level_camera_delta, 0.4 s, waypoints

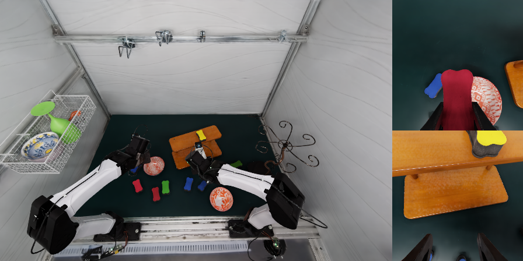R 24 748 421, -10 70 70, 98 -5 19, 53. L -275 719 435, -13 78 61, 98 -1 22, 31. Camera 879, 0 76 64, 100 -1 0

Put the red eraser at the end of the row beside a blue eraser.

R528461563486475500500 L377581452508499501486
